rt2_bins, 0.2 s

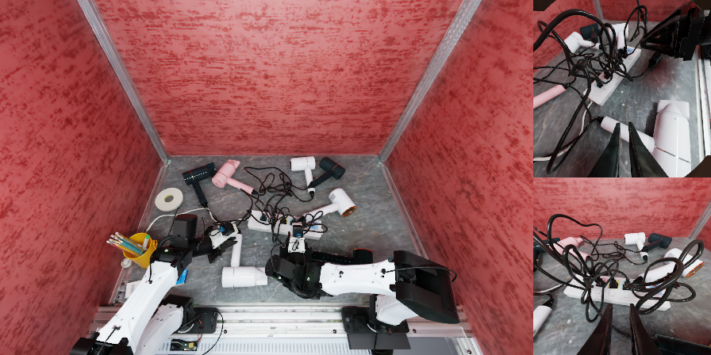R 240 -51 137, 95 -4 -32, -4 -100 0, 22. L 219 158 140, 38 -74 -56, -91 -39 -10, 13. Camera -90 44 877, 62 0 -78, 0 -100 0

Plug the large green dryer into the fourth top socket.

0 120 129 154 129 152 139 198 128 128 128 128 128 128 221
